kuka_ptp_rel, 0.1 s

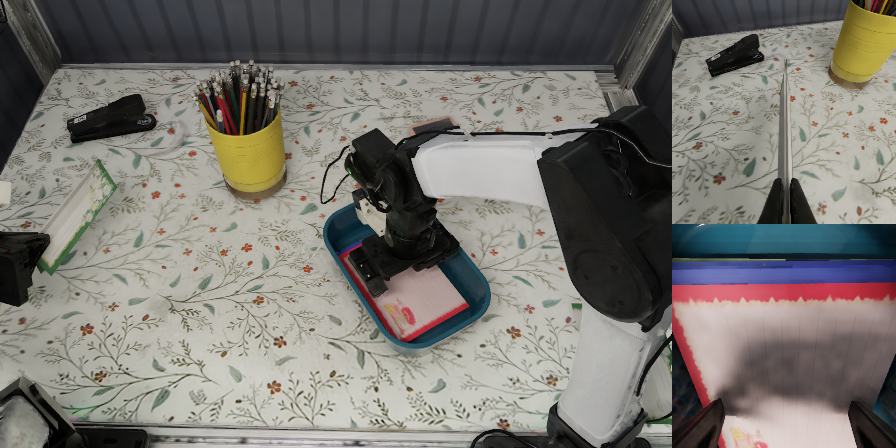R joints 36 106 65 -50 1 6, 254 -116 30, 0 0 -100, 51 -86 0, 88. L joints 45 45 24 -28 48 41, 234 359 143, 83 -23 -50, -26 -97 1, 4. Camera -129 -41 704, 57 3 -82, 2 -100 -2

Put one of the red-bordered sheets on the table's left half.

R: PTP_REL {A1 0.04, A2 0.00, A3 -0.30, A4 -0.69, A5 -0.02, A6 0.08}
R: GRIP(89.2)
L: GRIP(0.0)
